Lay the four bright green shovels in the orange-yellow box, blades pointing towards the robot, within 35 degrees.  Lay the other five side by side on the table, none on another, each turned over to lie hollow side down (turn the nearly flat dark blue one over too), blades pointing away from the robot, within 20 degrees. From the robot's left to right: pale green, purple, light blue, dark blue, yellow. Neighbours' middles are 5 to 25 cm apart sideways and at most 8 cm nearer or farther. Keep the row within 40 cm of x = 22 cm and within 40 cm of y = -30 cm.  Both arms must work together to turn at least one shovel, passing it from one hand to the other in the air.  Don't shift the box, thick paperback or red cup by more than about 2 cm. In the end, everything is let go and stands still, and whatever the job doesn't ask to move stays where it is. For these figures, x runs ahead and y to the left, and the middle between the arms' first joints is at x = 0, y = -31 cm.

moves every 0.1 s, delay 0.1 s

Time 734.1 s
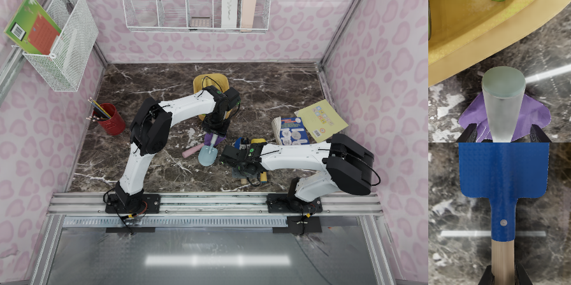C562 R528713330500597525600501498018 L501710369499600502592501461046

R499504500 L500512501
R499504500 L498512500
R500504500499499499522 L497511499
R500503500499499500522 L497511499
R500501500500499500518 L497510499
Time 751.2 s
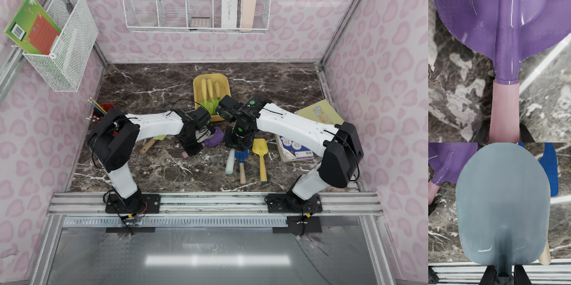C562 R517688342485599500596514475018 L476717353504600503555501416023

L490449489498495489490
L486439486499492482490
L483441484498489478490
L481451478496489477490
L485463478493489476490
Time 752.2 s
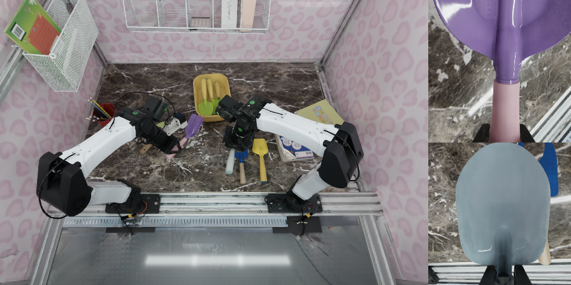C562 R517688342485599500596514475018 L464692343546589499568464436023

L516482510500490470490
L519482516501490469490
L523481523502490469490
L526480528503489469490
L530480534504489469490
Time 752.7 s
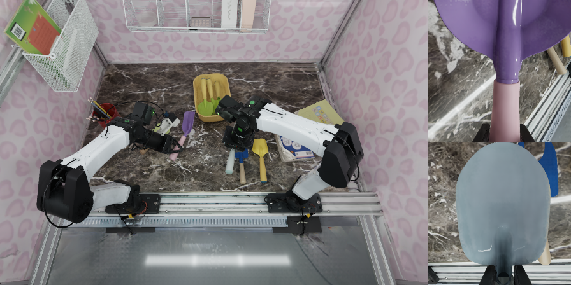C562 R517688342485599500596514475018 L467693345570571502564439453023

L532480539503488469490
L535477546504488469490
L536473548506488470490
L531469542508491475490
L528465538510493478490
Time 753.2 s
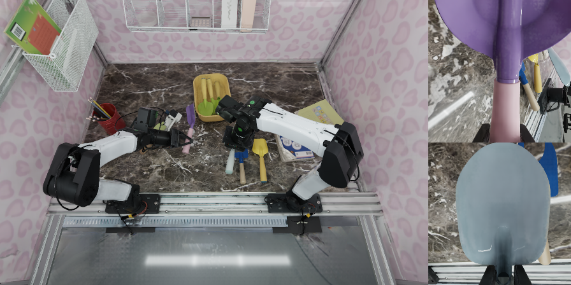C562 R517688342485599500596514475018 L477696355586550511551419471023

L524463536511494481490
L522467532510495483490
L518471526509496485490
L515472522509496487490
L512473518509497490490
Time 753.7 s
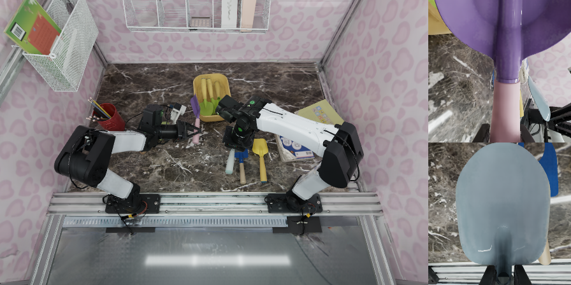C562 R517688342485599500596514475018 L485692364592535518539411475023

L510475516509497491490
L509477516509497493490
L508479517509497493490
L508479517509497493490
L509478517510497493490
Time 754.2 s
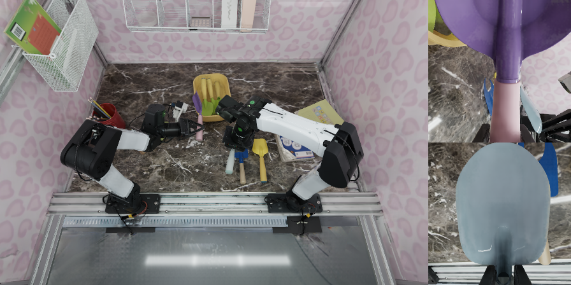C562 R517688342485599500596514475018 L488691367593529521534409478023

L507477515510498494490
L506476513511498495490
L504477513511498496490
L503478512510499497490
L503479511510499497490
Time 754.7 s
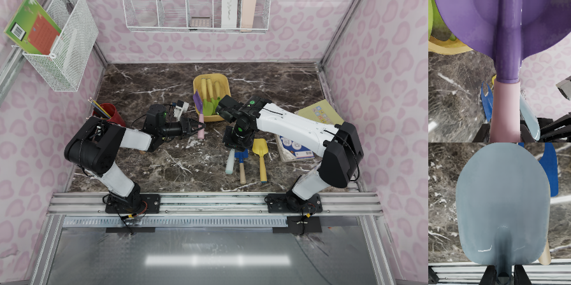C562 R517688342485599500596514475018 L489691369594527522532408478023

L503479511510499497490
L503481509509499497490
L502485506507499498490
L501490503505500499490
L500494501
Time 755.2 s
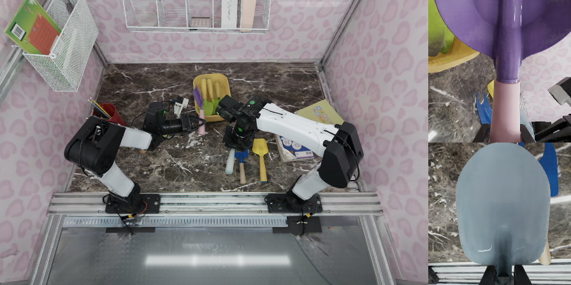C562 R517688342485599500596514475018 L490687371594523525530409473023

L500495500
L500497500
hold
hold
hold
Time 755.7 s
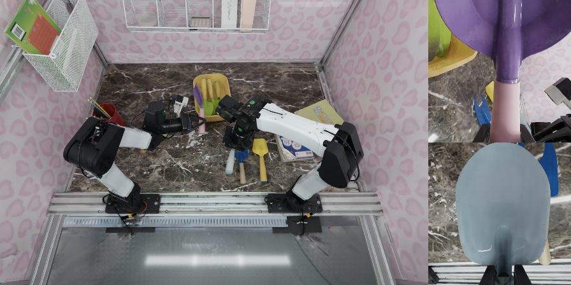C562 R517688342485599500596514475018 L490685371594522525529409470023

hold
R495504501502497498490
R490508501505495496490
R483520503509491492490
R479532507513490489490
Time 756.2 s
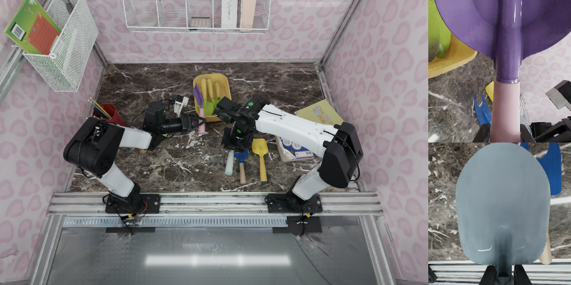C562 R515688340486599501597514479018 L490685372594522525529409470023

R481534511513492489490
R483537513514493489490
R484538515515493490490
R486537514513494491490
R491539512510496493490
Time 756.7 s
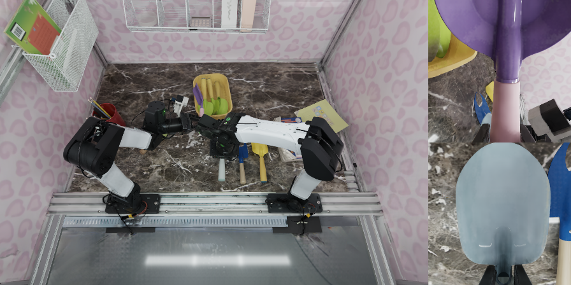C562 R507700341496599512600505494018 L490685372594522525529409470023

R495539512508498495490
R498534511506499496490
R499530509505499497490
R499519508504499498490
R499512507504499498490
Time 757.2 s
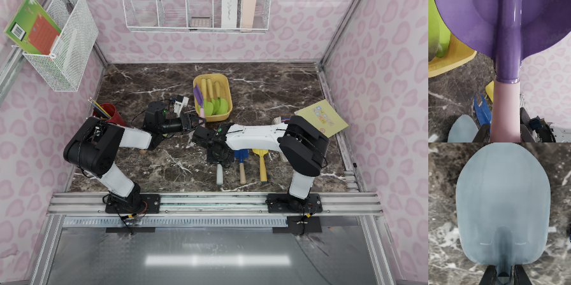C562 R505712342500599517600501496018 L490685371594522525529409470023

R500508506503499497490
R502508505503499497490
R504508504502499496490
R504508504502499496490
R504507503502499496522
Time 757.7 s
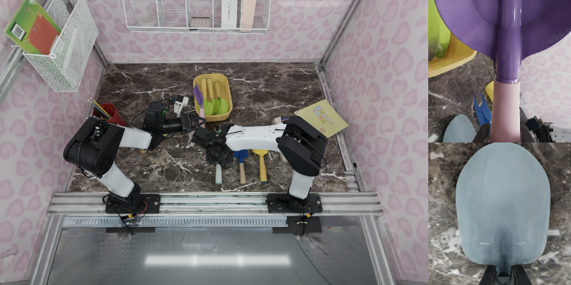C562 R504713343498598519600502496018 L490685371594522525529409470023

R503504502501500497522
R502501501501500498518
hold
hold
hold
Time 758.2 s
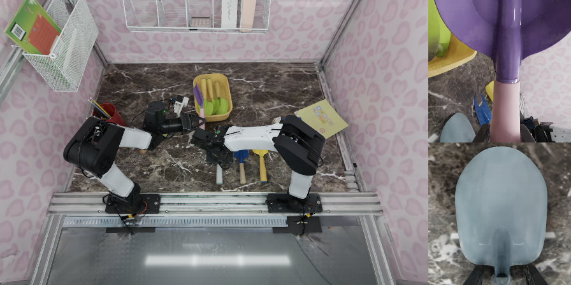C562 R505714344501598521600499497038 L490685371594522525529409470023

R500495498
R500489498
R500474498500500502500
R498459499500500504500
R497462500501500505500
R497458503502499511514 L502495496499500498490
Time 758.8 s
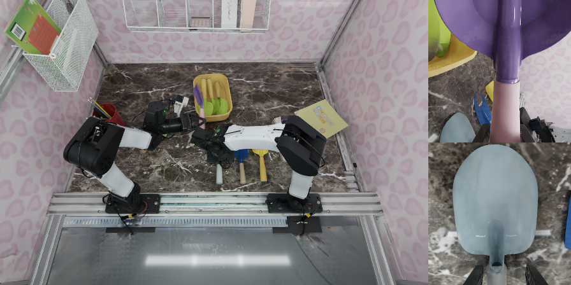C562 R506710343503598520600498497038 L490685371594522525529409470023

R500460505501498515514 L503489493499501496490
R503461508501497521508 L508479484497503491490
R504465511501497525500 L511469475497504486490
R500477507500497520500 L509474478498504488490
R493479508501495522500 L513474477498504487490
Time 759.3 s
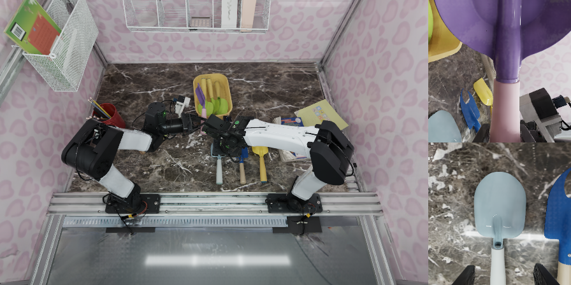C562 R509698346486596524599515498052 L493681367596516521522406472023

R491478509502493526500 L518473477497504485490
R494474511502493530500 L519477479497503486490
R493467515504493533500 L517481485497501488490
R488465515505492535500 L508489496498498492490
R487467514506491535500 L501496502498497496490
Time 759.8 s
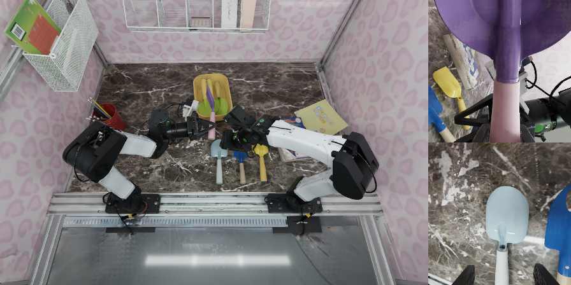C562 R513694350462589525592539500052 L501672358599503512506404474023

R488467513506490535500 L498500504499496498490
R487464513507490535500 L497502503499497499490
R486461513508489536500 L497502503499497499490
R486459513509489537500 L497503502499497499490
R487458513510489537500 L498504502
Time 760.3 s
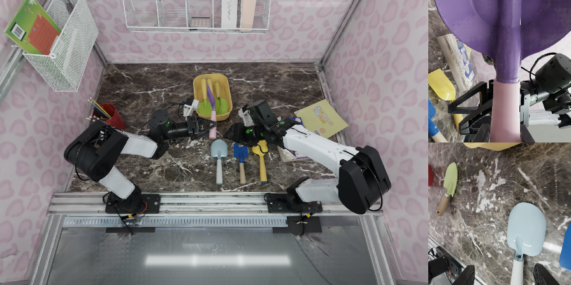C562 R514690356435571526574567503052 L502671358599500513504403474023

R487456512511488537500 L498504501
R486453512512488537500 L499502501
R487453512511489537500
R487455512510489536500
R489456510510490533500
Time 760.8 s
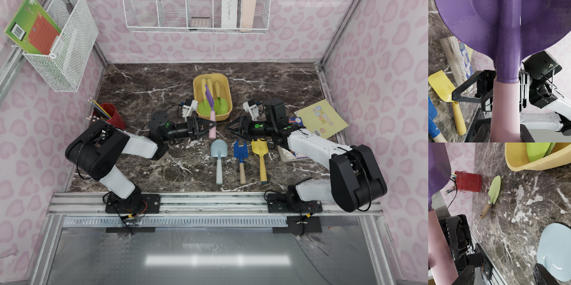C562 R513685363413542526545589509052 L501671359599500515504403475023

R490456507511491528500
R492456504512491524500
R494459502512492521500
R496464502511493519500
R497469500509494517500
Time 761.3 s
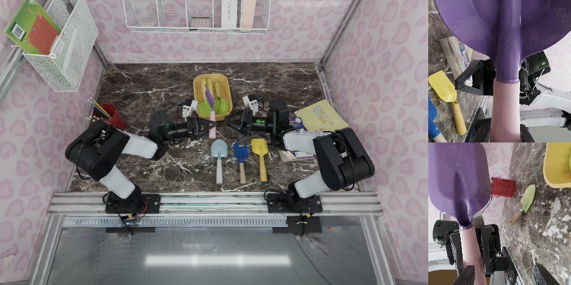C562 R510679368404517524520597514052 L501671359599500515504403475023

R498471498509494514500
R499471498509494513500
R500473498509495513500
R501477497508495510500
R501480495507496508500
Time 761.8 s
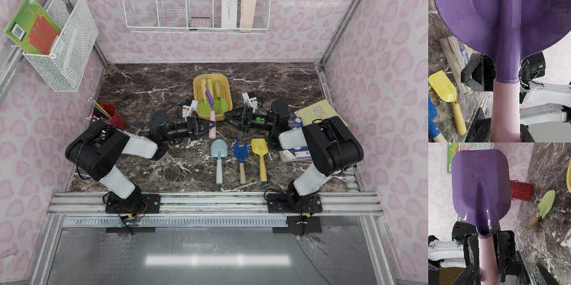C562 R508675370403503522507598517052 L501671359599500515504403475023

R502480494508496506500
R502484494507496504500
R502488494505497503500
R502490494505497502500
R502491495504497502500
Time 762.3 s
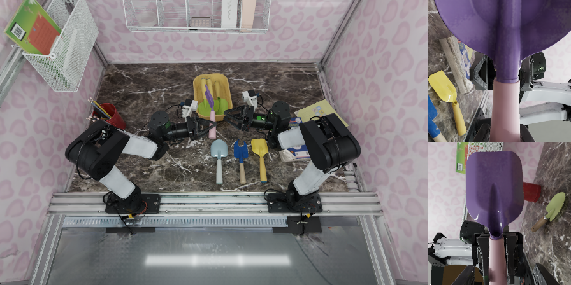C562 R508672370402498521503598520052 L501671359599500515504403475023

R502493496503498501500
R501495497
R500497498
R500497499
R500497500
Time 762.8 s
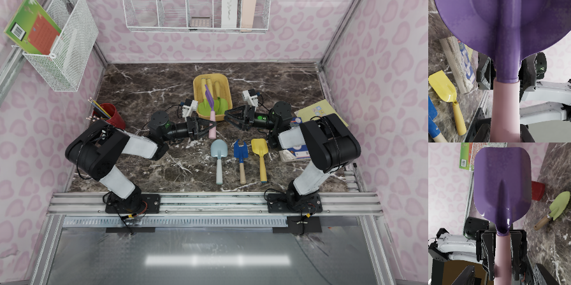C562 R509671369402497519501597523052 L501671359599500515504403475023

R500498500
hold
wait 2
R494502502
R487503502
R474503505
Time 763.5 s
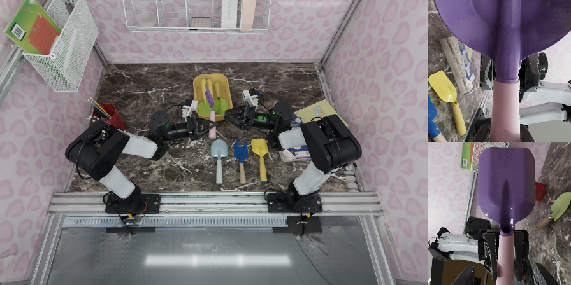C562 R508670369402496518501597524052 L501671359599500515504403475023

R463503508
R465503513
R472504515499504499500
R485505515499505499500
R491505512499504499500
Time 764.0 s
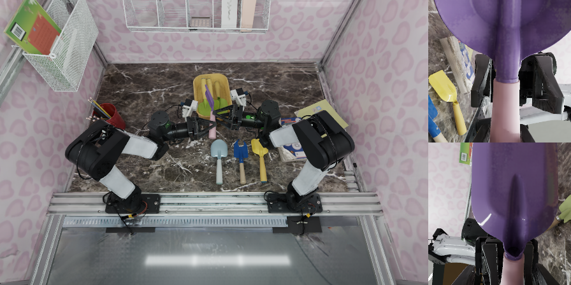C562 R497669369401496516500597524052 L501672359599500515504403475023

R495506510499503499500
R495505509
R495505508
R495505507
R496504505500501499460
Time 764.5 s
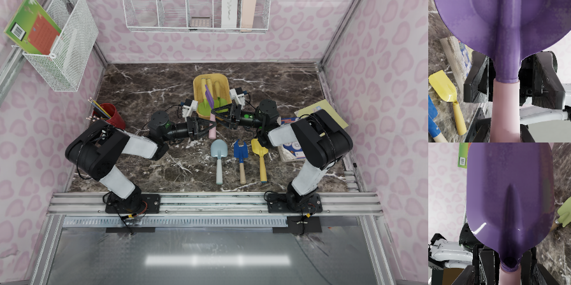C562 R497670370402497518501597523052 L501672359599500515504403475023

R498502503500501500460
R499500502500501500467
R499499501501500500483
R500499501501500500484
R500499501500500500484
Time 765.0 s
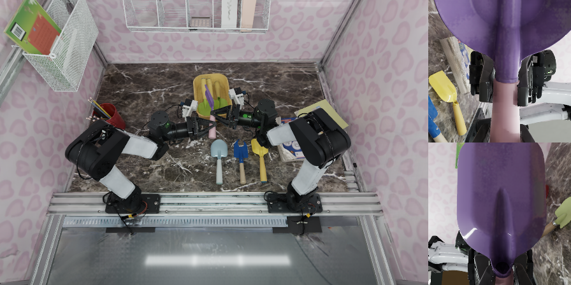C562 R496671371402497519502597522018 L501671359599500516504403475023

hold
hold
L501500499500500500523
L500500499500500500524
L500500499500501500520
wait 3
R503500498 L494500498
R506500498 L488500497
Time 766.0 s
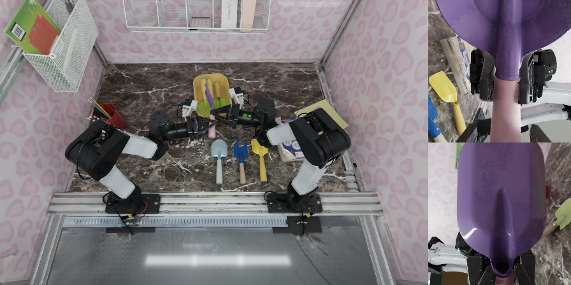C562 R496671372402497519502597522018 L501671359599500516504403475046

R508498495500501497490 L475501496500500502500
R510496491500501494490 L466498495501501504500
R506491486499502486490 L463498495503502510500
R502488483499503480490 L465503494503505515500
R496495483497504474490 L468512493501507521500
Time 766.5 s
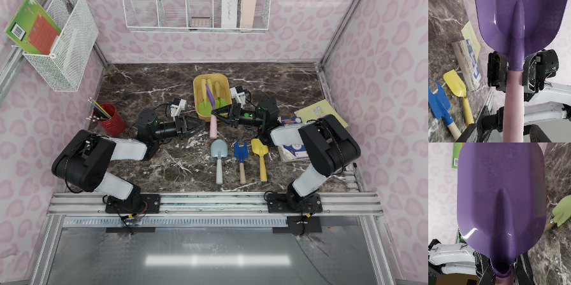C562 R497667370402504520508597523018 L489671359598505518510404473046

R492504483495504471490 L471518495499508525500
R493522483492506467490 L471522494497508527500
R497532483491507465490 L470526491496508528500
R499535482492508465490 L467529487496508529500
R501532482494508466490 L466528486496508529500
